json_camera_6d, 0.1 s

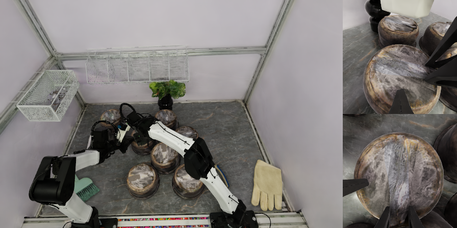R -141 134 930, -14 32 94, 87 -40 27, 27. L -206 135 943, 69 -16 70, 69 44 -57, 0. Camera 893, -2 -65 -76
{"right": {"position": [-0.141, 0.134, 0.930], "rotation": [-0.466, -0.856, 0.224, 0.873, -0.403, 0.274], "gripper": 0.027}, "left": {"position": [-0.206, 0.135, 0.943], "rotation": [0.217, -0.883, -0.417, 0.690, 0.440, -0.574], "gripper": 0.000}}

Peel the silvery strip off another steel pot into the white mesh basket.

{"right": {"position": [-0.147, 0.112, 0.907], "rotation": [-0.453, -0.875, 0.173, 0.872, -0.393, 0.293], "gripper": 0.019}, "left": {"position": [-0.213, 0.161, 0.957], "rotation": [0.228, -0.921, -0.315, 0.716, 0.378, -0.587], "gripper": 0.000}}
